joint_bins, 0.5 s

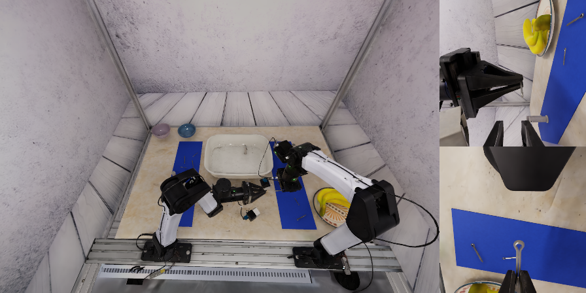R joints 26 90 71 -73 -2 -74, 239 -185 125, -2 3 -100, 98 18 -2, 3. L joints -49 115 35 80 31 90, 225 -93 130, 16 -99 0, 1 0 -100, 16. Camera -157 50 862, 65 6 -76, 4 -100 -4

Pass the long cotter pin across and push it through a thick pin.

128 128 128 128 128 128 0 123 135 140 123 123 128 41
